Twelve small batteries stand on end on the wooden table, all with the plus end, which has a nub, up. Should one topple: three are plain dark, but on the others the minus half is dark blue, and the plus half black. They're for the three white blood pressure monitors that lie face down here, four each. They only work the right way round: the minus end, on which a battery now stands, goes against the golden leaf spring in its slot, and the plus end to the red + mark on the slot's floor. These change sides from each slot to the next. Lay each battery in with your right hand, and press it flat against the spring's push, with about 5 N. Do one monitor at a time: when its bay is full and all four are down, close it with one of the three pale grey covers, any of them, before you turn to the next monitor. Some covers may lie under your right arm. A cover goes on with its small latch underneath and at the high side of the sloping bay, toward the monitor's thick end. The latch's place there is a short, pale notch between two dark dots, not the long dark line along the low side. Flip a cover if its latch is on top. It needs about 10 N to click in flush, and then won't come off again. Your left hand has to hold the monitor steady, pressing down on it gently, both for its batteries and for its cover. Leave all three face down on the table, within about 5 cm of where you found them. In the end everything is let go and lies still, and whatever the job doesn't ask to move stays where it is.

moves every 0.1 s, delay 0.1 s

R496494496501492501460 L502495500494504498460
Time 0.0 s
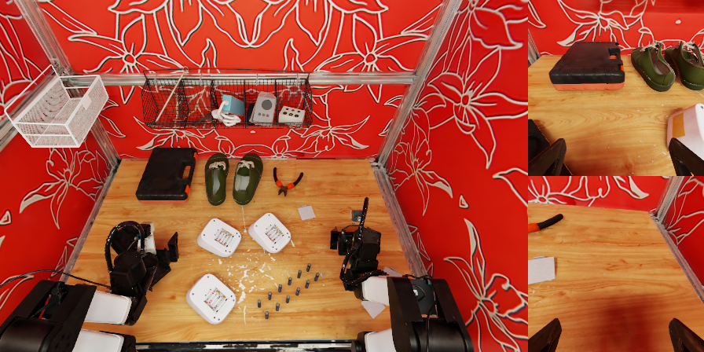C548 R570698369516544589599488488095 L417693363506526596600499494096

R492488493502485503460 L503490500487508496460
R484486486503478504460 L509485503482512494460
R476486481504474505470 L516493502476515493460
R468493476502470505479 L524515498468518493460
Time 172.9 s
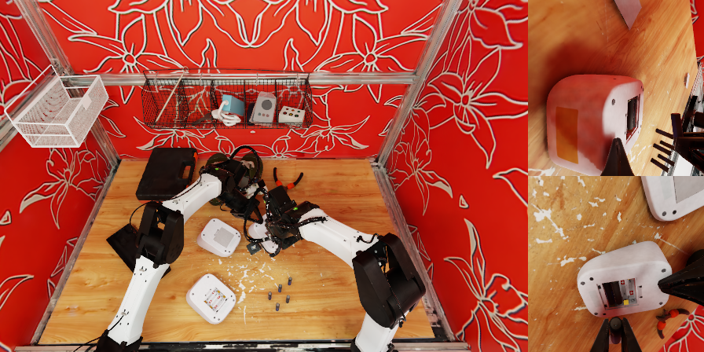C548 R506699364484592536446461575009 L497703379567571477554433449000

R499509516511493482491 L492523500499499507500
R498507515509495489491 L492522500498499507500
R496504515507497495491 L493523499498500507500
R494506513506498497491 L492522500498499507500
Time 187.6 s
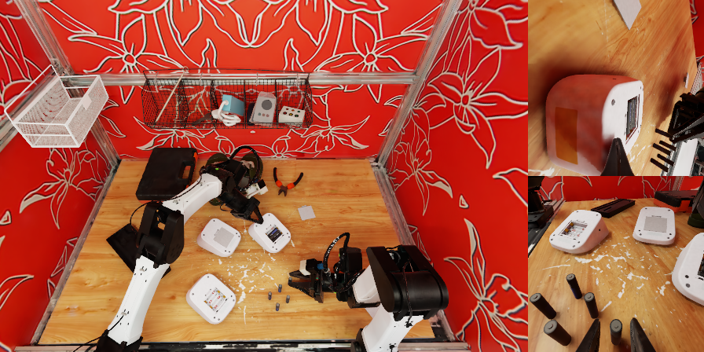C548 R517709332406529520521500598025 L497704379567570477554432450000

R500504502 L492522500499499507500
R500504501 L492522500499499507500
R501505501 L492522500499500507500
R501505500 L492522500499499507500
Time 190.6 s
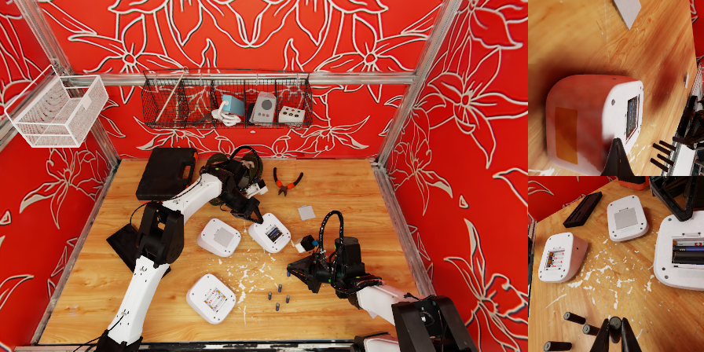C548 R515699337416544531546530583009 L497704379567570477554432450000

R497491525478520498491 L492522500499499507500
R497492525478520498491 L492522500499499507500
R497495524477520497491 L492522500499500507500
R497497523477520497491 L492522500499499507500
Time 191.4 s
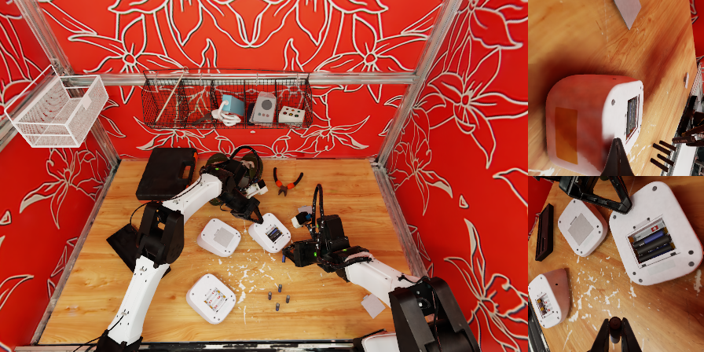C548 R513698350432565534573556539009 L497704379567570477554432450000

R496497521479519498491 L493522501499499507500
R496497519479519497491 L492522500499499507500
R495497520479519497491 L492522500499499507500
R495496520479519497491 L492522500499499507500
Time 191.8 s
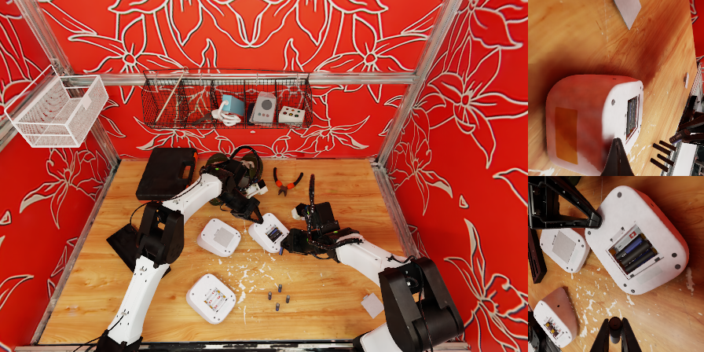C548 R512699357439574530579560513009 L497704379567570477554432450000

R496497518479519497491 L492522500499499507500
R496498517478519497491 L492522500499499507500
R496498516478519497491 L492522500499499507500
R496499516478519497491 L492522500499499507500
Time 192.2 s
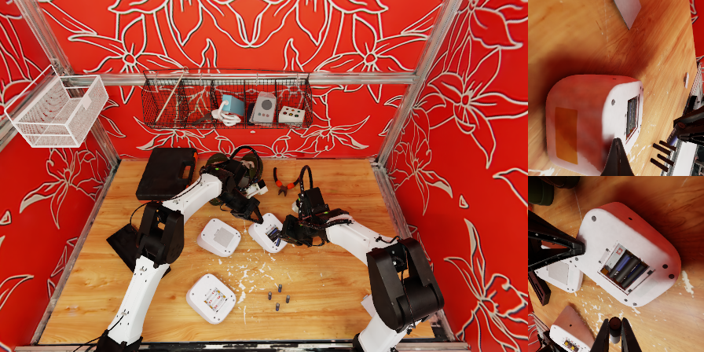C548 R511699363446581524581558486009 L497704379567570477554432450000

R495499515478519497491 L492522500499500507500
R495499514478518496491 L492522500499499507500
R495499513478518496491 L492522500499499507500
R495499512478518496491 L492522500499499507500
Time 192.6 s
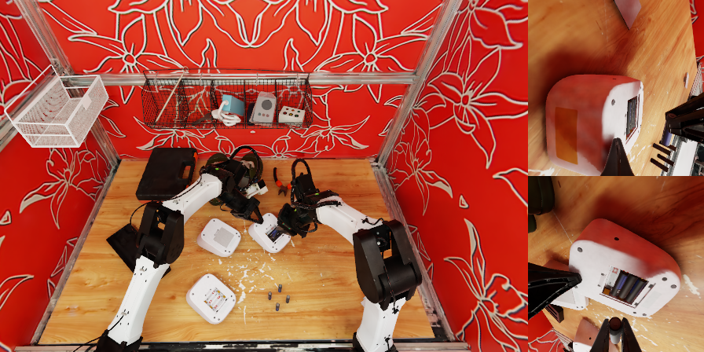C548 R509700370451586515577550461009 L497704379567570477554432450000

R496501508477518496491 L492522500499500507500
R496503506476518496491 L492522500499499507500
R497507501482513497491 L492522500499499507500
R498510498488509497491 L492522501499499507500
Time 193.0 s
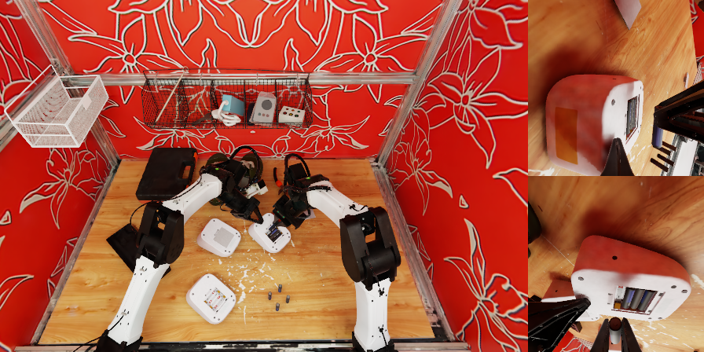C548 R507701376455589505570538440009 L497704379567570477554432450000

R498509495493505498491 L492522500499500507500
R497505498497503499491 L492522500499499507500
R495505500 L493522500499499507500
R495507501 L492522501499499507500
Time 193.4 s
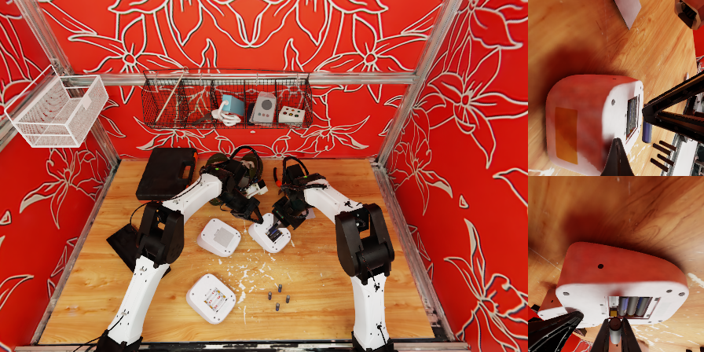C548 R508704375457590501567533433009 L497704379567570477554432450000

R494510502 L492522500499499507500
R495509501 L492522500499499507500
R496508500 L492522500499499507500
R496507500 L492522500499499507500
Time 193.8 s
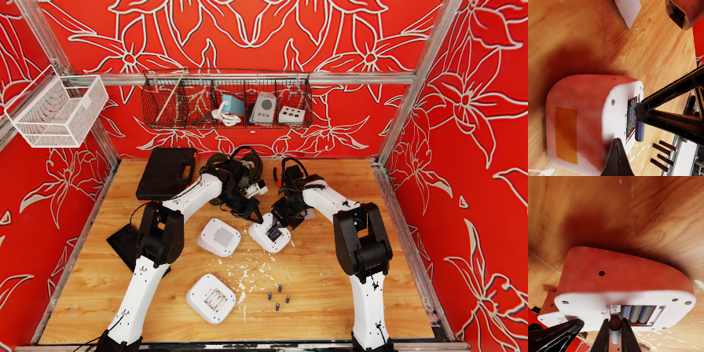C548 R507706376457590501567533433009 L497704379567570477554432450000

R496505499 L492522500499499507500
R496505498 L492522500499499507500
R497504498 L492522500499499507500
R497504498 L492522500499500507500
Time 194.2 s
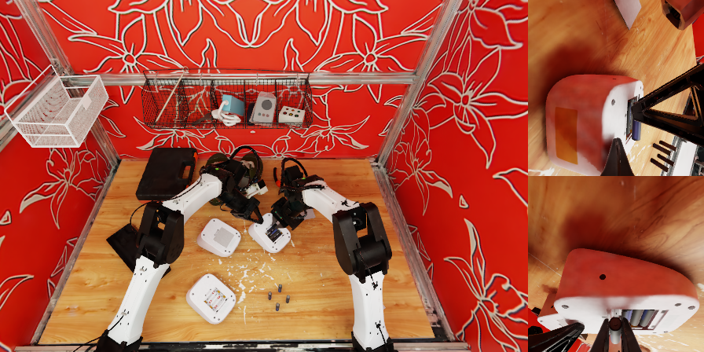C548 R507707376456590501566533433009 L497704379567570477554432450000

R497503498 L492522500499500507500
R498503498 L492522500499499507500
L493522501499499507500
L492522501499499507500
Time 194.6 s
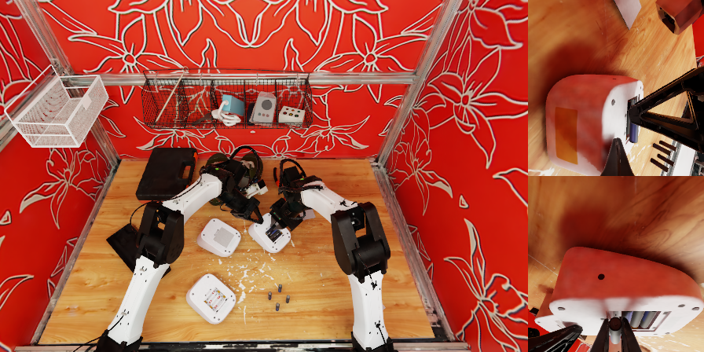C548 R506707376457590500567532433009 L497704379567570477554432450000

L492522500499499507500
L492522500499499507500
R500500500500500500514 L492522500499500507500
R500500500500500500512 L492522500499499507500
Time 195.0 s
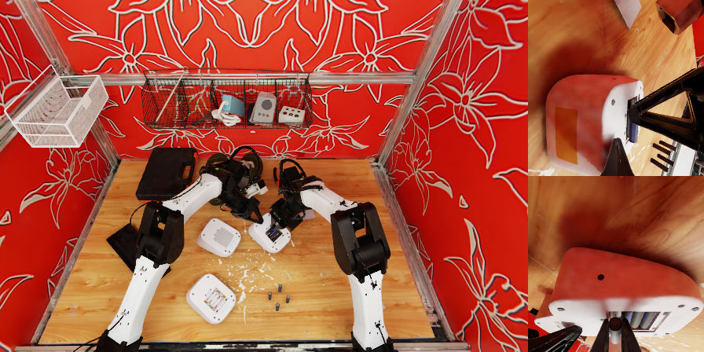C548 R506708376457590501567532433010 L497704379567570477554432450000

R500500500500500500510 L492522500499499507500
L493522501499499507500
L492522500499500507500
L492522500499499507500
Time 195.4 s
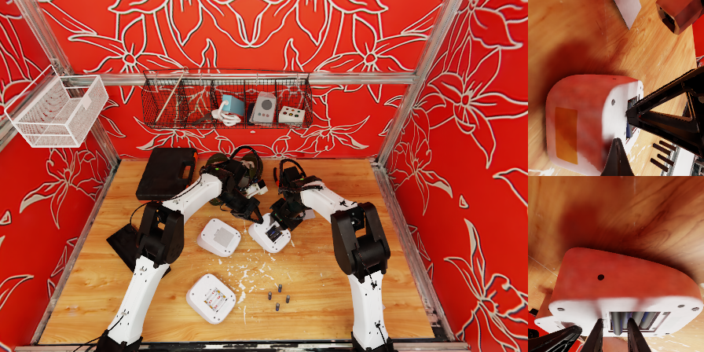C548 R506708376457590501567532433020 L497704379567570477554432450000

R498494494502501499500 L493522501499499507500
R495488487505502498500 L493522501499499507500
R493486485507502497500 L492522500499499507500
R490484485507502497500 L492522501499499507500
R490482493508502498500 L492522500499500507500
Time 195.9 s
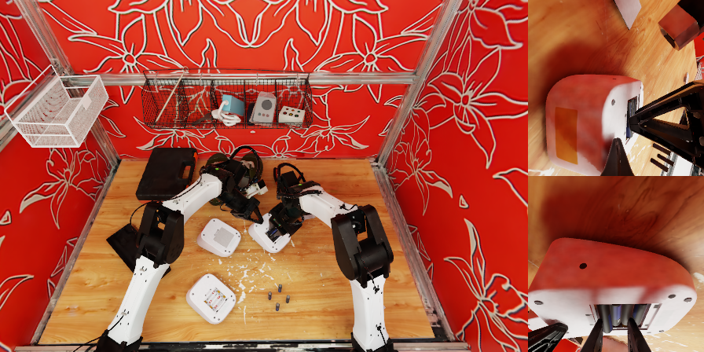C548 R505708371460592502567531433020 L497704379567570477554432450000

R495483499507503499500 L492522500499499507500
R498487503506502500486 L493522501499499507500
R498489506504502501486 L493522501499499507500
R499491505503501500494 L492522500499499507500
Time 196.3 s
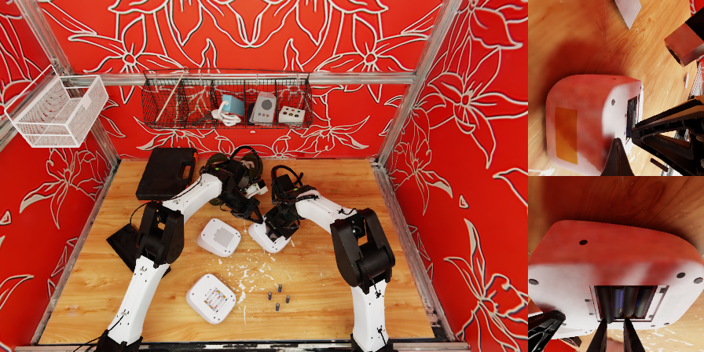C548 R502708369462592505567532433009 L497704379567570477554432450000

R498493504 L492522501499499507500
R498495505 L492522501499499507500
R498495505 L492522500499499507500
R498495505 L493522500499500507500
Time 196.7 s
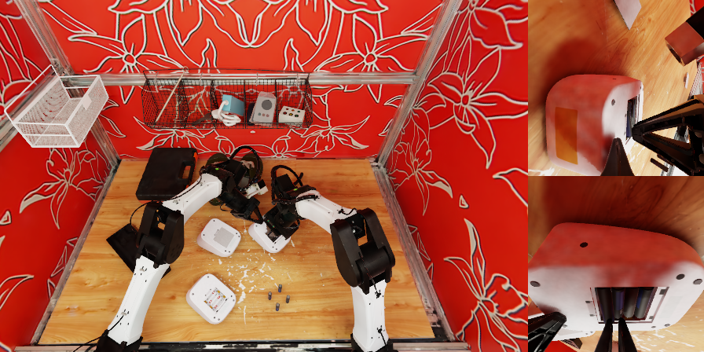C548 R503708370462592506567532432004 L497704379567570477554432450000

R498495504 L492522501499499507500
R498495504 L492522501499499507500
R498495504 L492522501499500507500
R498495503 L493522501499499507500
R498495503 L493522501499499507500
R498495503 L492522501500499507500
R498495503 L492522501500499507500
R498496503 L492522500499499507500
R499497501 L492522500499499507500
L492522500499499507500
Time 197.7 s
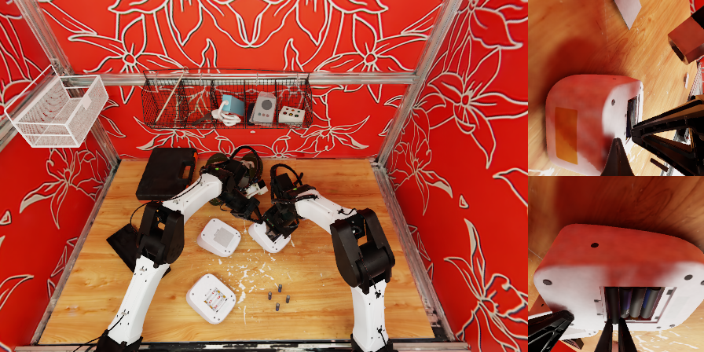C548 R502707371462592507567533433004 L497704379567570477554432450000

L492522500499499507500
L492522500499499507500
R500501500 L492522500499499507500
R500502500499500500500 L492522500499499507500
R501511499498500498500 L492522500499499507500
R502517498497500497500 L492522500499499507500
R503522497496500496500 L492522500499499507500
R504525496495500495500 L492522500499499507500
R505526496495500495500 L492522500499500507500
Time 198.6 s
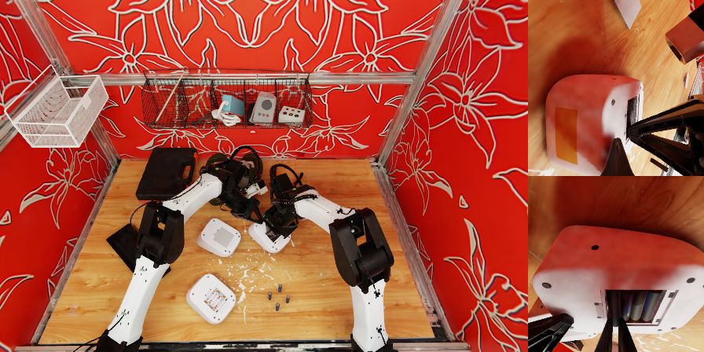C548 R502708371462592507567532433004 L497704379567570477554432450000

R506529495495500494500 L492522500499499507500
R507531494495500494500 L492522500499499507500
R508534494495500494500 L492522500499500507500
R508536493494500493500 L492522500499499507500
R509538493494500492500 L492522500499499507500
R509538493494501493500 L492522501500499507500
R509538493494501493500 L492522500499499507500
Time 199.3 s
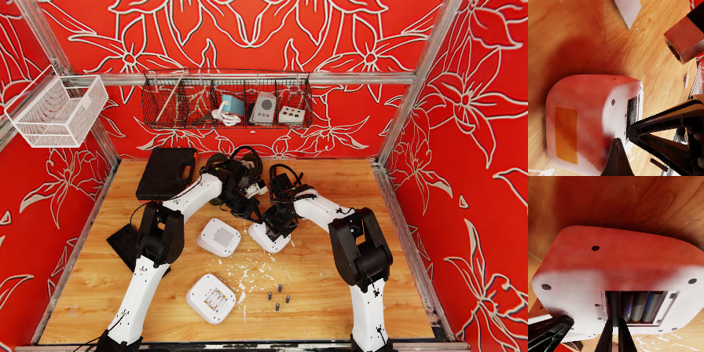C548 R502708371463593507567532433004 L497704379567570477554432450000

R509537493494501493500 L492522500499499507500
R510537492494500493500 L492522500499499507500
R510537492494500493500 L492522500499500507500
R510537492494500493500 L492522500499500507500
R510537492494501493500 L492522500499499507500
R510537492494501493500 L492522501500499507500
R510540493494500492500 L492522500499499507500
R510543494495500491500 L492522500499499507500
R510546494495500491500 L492522500499500507500
R511547494495500490500 L492522500499499507500
R512546493495500490500 L492522500499499507500
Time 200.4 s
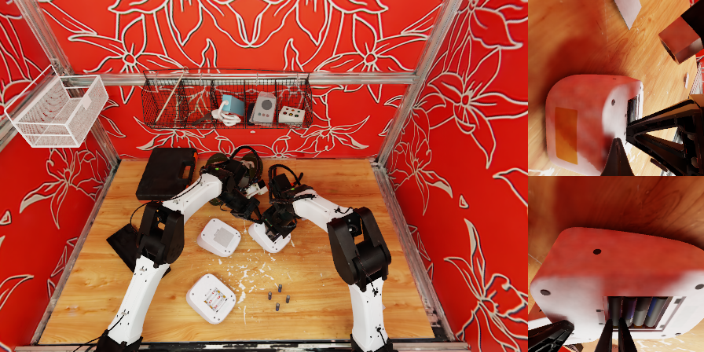C548 R501709372463593507567532433004 L497704379567570477554432450000

R512545493495500491500 L492522500499499507500
R512545493495500491500 L492522500499500507500
R512545493495500491500 L492522500499499507500
R512545493495500491500 L492522500499499507500
R512545493495500491500 L492522501499499507500
R512545493495500491500 L492522500499499507500
R512545493495500491500 L492522500499500507500
R509533495496500493500 L492522500499500507500
R506521497497500495500 L492522500499499507500
R504509499498500497500 L492522501500499507500
R501497500499500500500 L492522501499500507500
R501494500 L492522500499500507500
R501491500 L492522500499499507500
R506487503503494496540 L492522501500499507500
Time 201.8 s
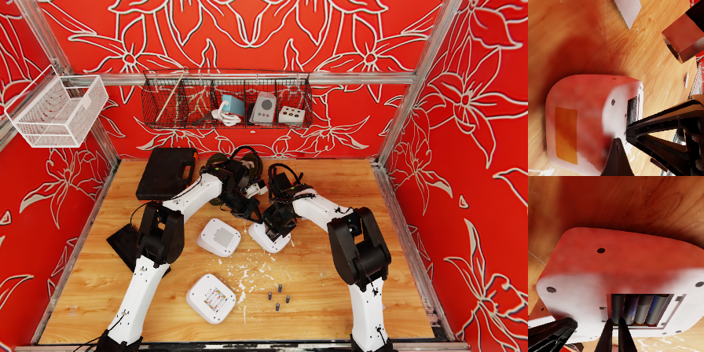C548 R501708372463593508567532433004 L497704379567570477554432450000

R513485505507488492540 L492522500500500507500
R523488510511482488540 L492522500499499507500
R532491515513479487528 L492522500499499507500
R538494518514478486519 L492522500499499507500
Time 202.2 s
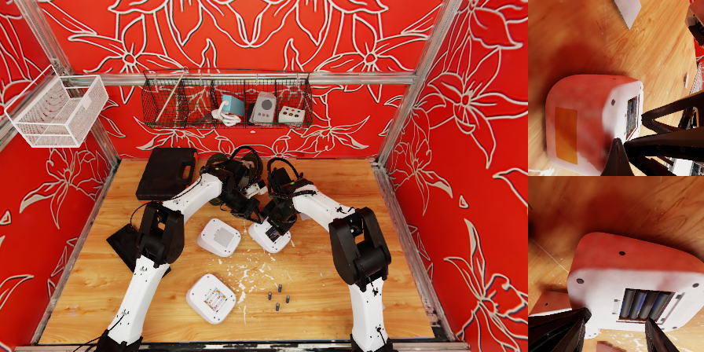C548 R503705374468594510575532443059 L497704379567570477554432450000

R540494524516478486506 L492522500499500507500
R540495526516477486500 L492522500499500507500
R538496526517477486500 L492522500499499507500
R537496528518476486500 L492522501500499507500
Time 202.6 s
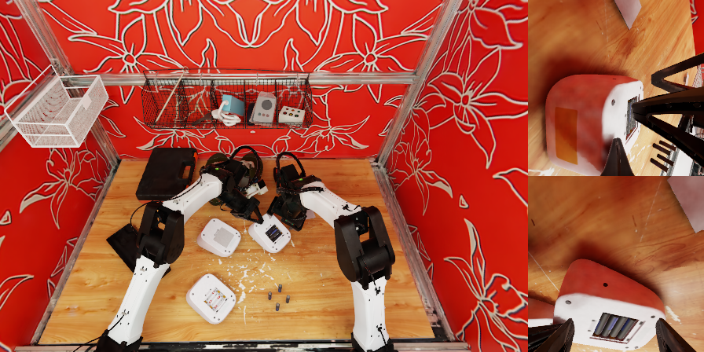C548 R513705380477596516589527463071 L497704379567570477554432450000

R537497528518476486500 L492522501500500507500
R538499527517476486500 L492522500499500507500
R538501525517476486500 L492522500499500507500
R537501524517476486500 L492522501500499507500
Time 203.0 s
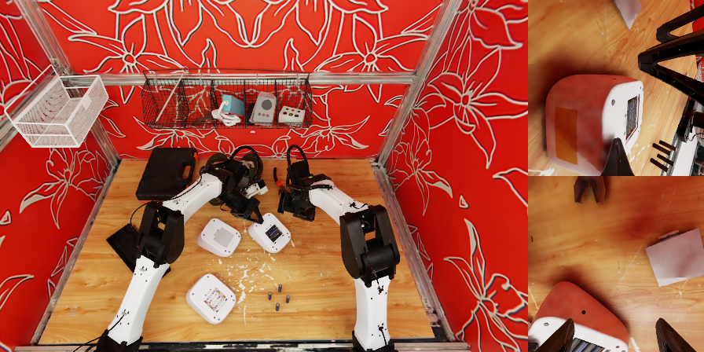C548 R523705388484595527597520486071 L497704379567570477554432450000

R535501523516477486500 L492522501500500507500
R526497519513482490500 L492522500500500507500
R521497517513483491500 L492522500499500507500
R518499514513484491500 L492522500499499507500
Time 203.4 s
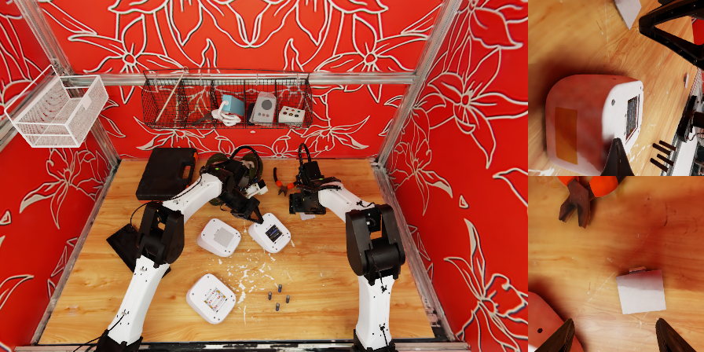C548 R532707395488593536599510507071 L497704379567570477554432450000

R518501512512485491500 L492522500500499507500
R515498510510489493500 L492522500500500507500
R511498509508492496500 L492522500499499507500
R507500506506495498500 L491522500499499507500
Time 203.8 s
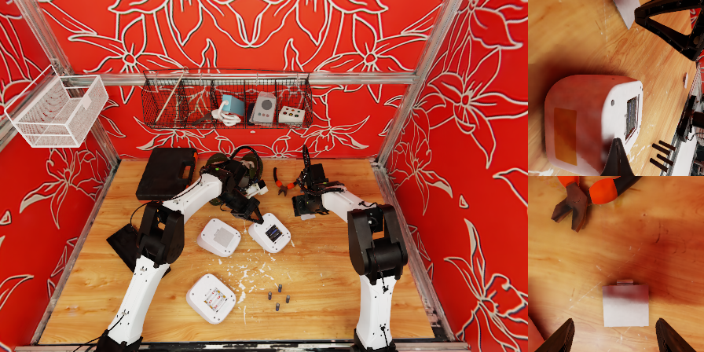C548 R536709397490590542598502519071 L497704379567570477553432450000

R506503503504497499500 L492522500500499507500
R506505501 L492522500499499507500
R506507501 L491522500499499508500
R506509500 L491521501500499508500
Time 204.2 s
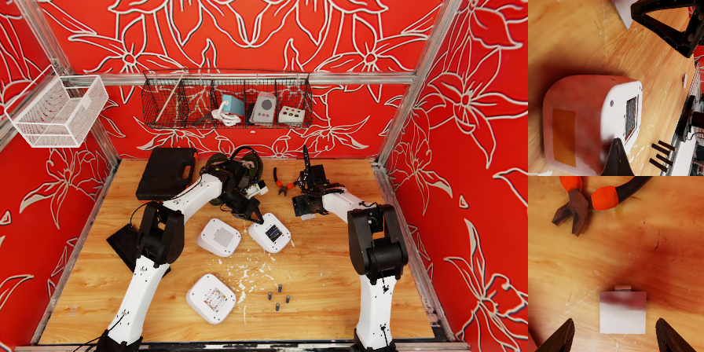C548 R536709398489589545597500522071 L497704379568569476553431450000

R506508500 L491521501500499508500
R506507499 L491521501500499508500
R506507499 L491521501500499508500
R506507498 L491521501500499508500
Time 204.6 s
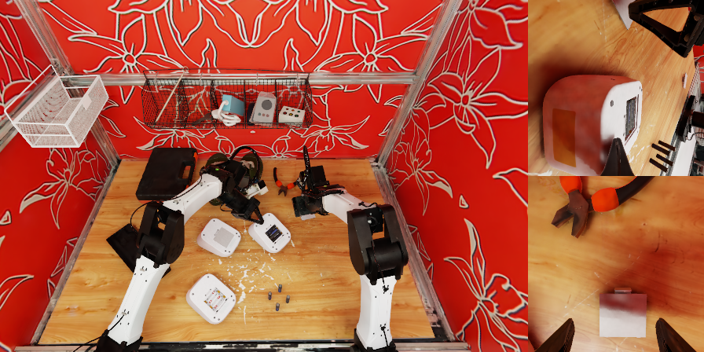C548 R536710399489588546597500523071 L497704379568569476553431450000

R506507498 L491521501500499508500
R506507498 L491521501500499508500
R506506498 L491521501500499508500
R503503499 L491521501500499508500
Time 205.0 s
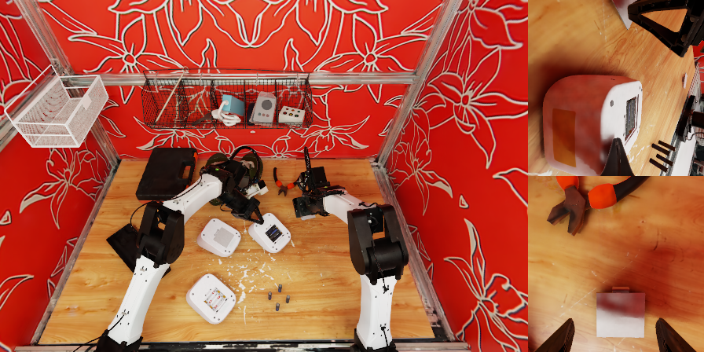C548 R537711398490588546597500523071 L497704379568569476553431450000

R501502500 L491521501500499508500
L491521501500499508500
L491521501500499508500
L491521501500499508500
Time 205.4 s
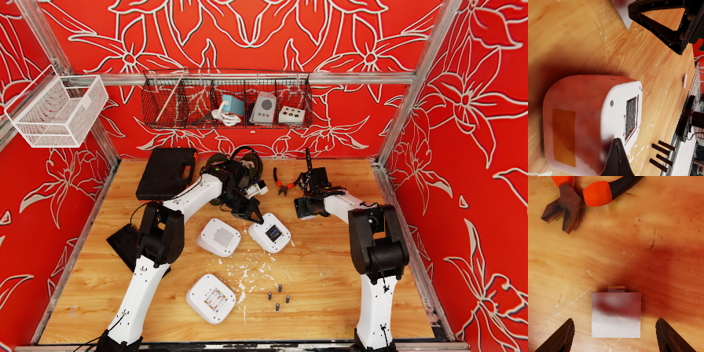C548 R538711398490588546597499523071 L497704379568569476553431450000

L491521501500499508500
R500506501 L491521501500499508500
R501509502499501500500 L491521501500499508500
R501511502 L491521501500499508500
R501514501 L491521501500499508500
R502515500 L491521501500499508500
